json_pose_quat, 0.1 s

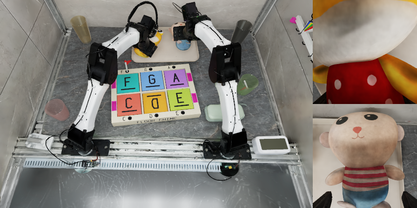R 598 -141 97, 58 4 -82, 8 -100 0, 91. L 546 72 43, 43 -5 -90, -49 -85 -19, 72. Camera -197 -1 840, 45 1 -89, 2 -100 1
{"right": {"position": [0.598, -0.141, 0.097], "rotation": [0.011, -0.952, -0.037, -0.303], "gripper": 0.091}, "left": {"position": [0.546, 0.072, 0.043], "rotation": [0.037, -0.938, 0.267, -0.217], "gripper": 0.072}}

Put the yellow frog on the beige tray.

{"right": {"gripper": 0.092}, "left": {"position": [0.557, 0.079, 0.040], "rotation": [0.047, -0.939, 0.246, -0.237], "gripper": 0.067}}
